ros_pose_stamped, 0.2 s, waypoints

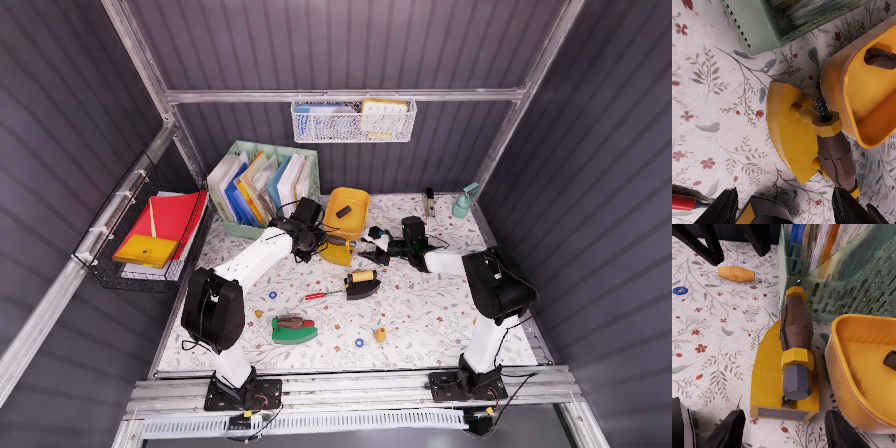R 402 -52 113, 34 87 -37, 94 -29 17, 47. L 392 112 148, 43 -18 -88, 65 -61 44, 58. Camera -118 57 883, 63 -2 -78, -4 -100 0
right_pose: {position: {x: 0.4022, y: -0.0517, z: 0.1129}, orientation: {x: -0.637, y: -0.530, z: -0.490, w: 0.272}}
right_gripper: {position: 0.0466}
left_pose: {position: {x: 0.3916, y: 0.1117, z: 0.1475}, orientation: {x: 0.883, y: 0.403, z: 0.163, w: 0.176}}
left_gripper: {position: 0.0577}

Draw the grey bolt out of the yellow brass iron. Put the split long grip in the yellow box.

right_pose: {position: {x: 0.4166, y: -0.0620, z: 0.1111}, orientation: {x: -0.575, y: -0.534, z: -0.552, w: 0.282}}
right_gripper: {position: 0.0463}
left_pose: {position: {x: 0.4336, y: 0.0613, z: 0.1364}, orientation: {x: 0.769, y: 0.585, z: 0.153, w: 0.210}}
left_gripper: {position: 0.0584}
